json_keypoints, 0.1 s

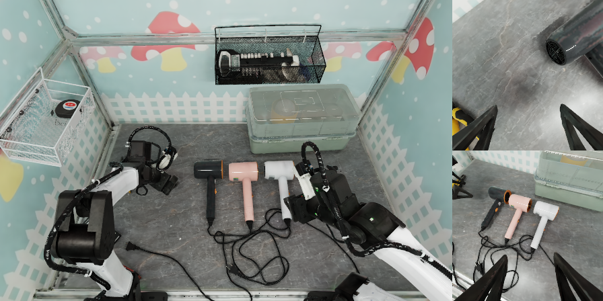R 237 -167 231, 65 27 -71, 39 -92 0, 64. L 403 257 78, 48 -22 -85, -57 -81 -11, 93. Camera -121 32 893, 62 0 -78, 0 -100 0
{"right": {"points": [158.6, -199.8, 316.0, 220.7, -128.1, 231.3, 253.2, -205.6, 231.3]}, "left": {"points": [345.1, 284.0, 179.4, 370.7, 211.4, 71.5, 435.0, 303.3, 83.8]}}

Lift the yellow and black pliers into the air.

{"right": {"points": [158.7, -199.9, 316.0, 220.5, -127.6, 231.4, 253.5, -206.0, 231.3]}, "left": {"points": [330.2, 301.1, 182.7, 390.9, 232.5, 86.8, 427.8, 338.4, 100.9]}}
